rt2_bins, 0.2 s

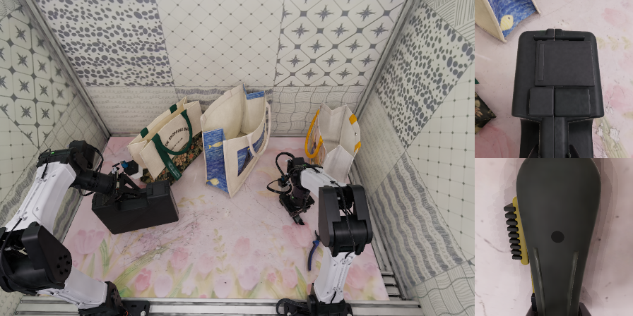R 331 -275 17, -3 0 -100, 42 -91 -1, 26. L 296 252 210, 16 -66 -73, -97 -25 2, 19. Camera -112 -74 885, 63 2 -77, 1 -100 -1

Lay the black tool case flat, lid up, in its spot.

0 128 128 128 128 128 128 255 134 110 126 128 129 101 255
